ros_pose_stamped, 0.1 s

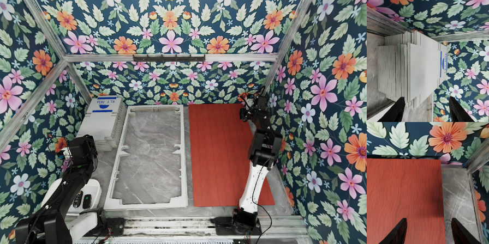R 601 -454 99, 69 1 -72, 2 -100 0, 59. L 345 408 189, 81 40 -42, 46 2 89, 60. Camera -107 -62 916, 62 0 -79, -1 -100 0
right_pose: {position: {x: 0.6010, y: -0.4542, z: 0.0994}, orientation: {x: -0.927, y: -0.010, z: -0.374, w: 0.002}}
right_gripper: {position: 0.0594}
left_pose: {position: {x: 0.3446, y: 0.4077, z: 0.1893}, orientation: {x: 0.511, y: 0.671, z: 0.481, w: 0.239}}
left_gripper: {position: 0.0597}

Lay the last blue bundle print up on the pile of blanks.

finished: true
